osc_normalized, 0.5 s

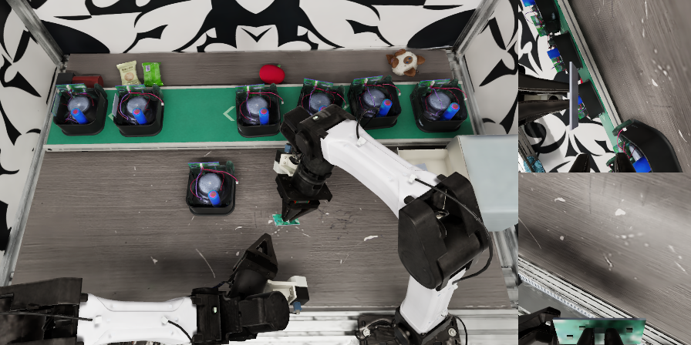R 226 -65 115, -40 34 -85, 16 -89 -42, 5. L 169 -14 111, 86 -29 -41, -28 40 -87, 16. Camera -17 -20 881, 41 2 -91, -1 -100 -2

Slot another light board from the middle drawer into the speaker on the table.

[0.000, 0.000, 0.000, 0.000, 0.000, 0.000, 1.00, 0.045, -0.115, 0.143, -0.057, 0.008, -0.003, 0.45]
